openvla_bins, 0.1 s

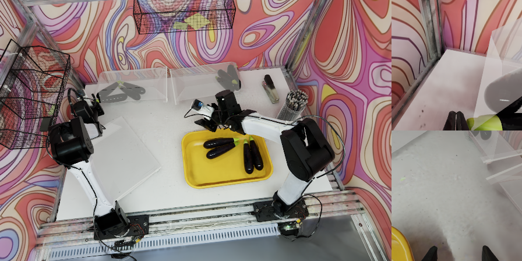R 15 -53 898, -69 -3 72, 34 -89 29, 43. L -516 -135 1032, -36 -60 71, 92 -36 17, 0. Camera 865, -3 -50 -86

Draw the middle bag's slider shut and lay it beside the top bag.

119 126 135 127 131 141 124 128 128 128 129 128 130 0
